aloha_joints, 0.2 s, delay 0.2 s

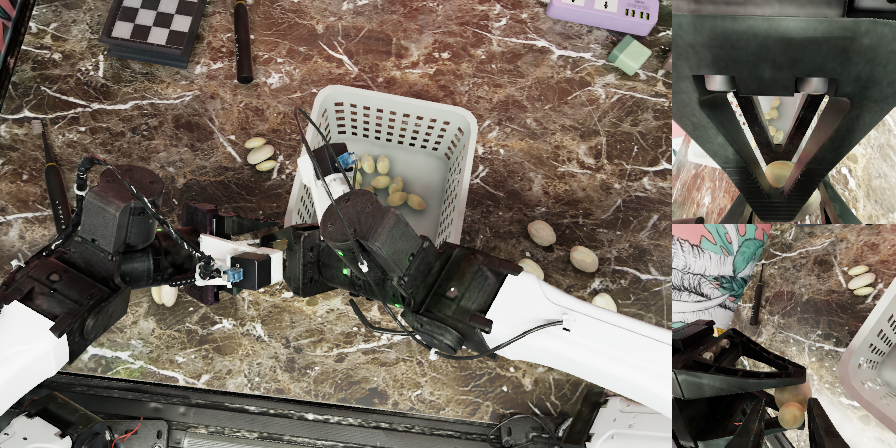R joints 59 80 52 -7 -3 48, 213 55 179, 39 71 -58, 35 -70 -62, 29. L joints -27 62 33 -11 35 61, 218 74 160, 27 -81 -52, -87 2 -49, 40. Camera -10 -7 883, 33 0 -94, -1 -100 -1
[-0.476, 1.074, 0.584, -0.195, 0.606, 1.058, 0.42, 1.026, 1.404, 0.905, -0.122, -0.045, 0.833, 0.30]

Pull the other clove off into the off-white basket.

[-0.476, 1.070, 0.585, -0.191, 0.605, 1.056, 0.00, 1.022, 1.407, 0.903, -0.133, -0.054, 0.831, 0.30]
